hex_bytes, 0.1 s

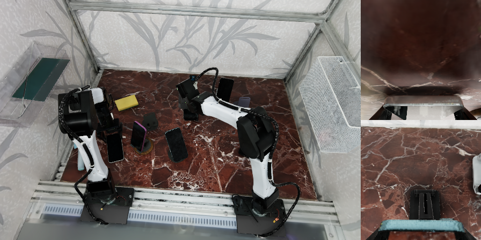R 63 775 625, 2 71 70, 100 1 -3, 71. L -311 883 466, 13 93 -35, 96 -3 27, 71. Camera 898, 1 84 55, 100 -1 0

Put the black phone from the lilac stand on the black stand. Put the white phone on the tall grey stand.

8308117D87F37F67F4AB57B88027758047ED7FEAAC
